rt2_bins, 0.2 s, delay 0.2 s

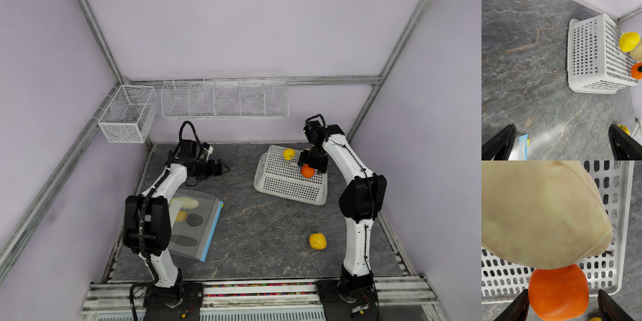R 441 -241 152, 12 -5 -99, -39 -92 0, 70. L 429 156 163, 39 -63 -67, -21 -77 60, 95. Camera -116 78 886, 64 -2 -77, -2 -100 0

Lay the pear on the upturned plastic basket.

0 112 128 123 127 127 129 68 128 128 128 128 128 128 0
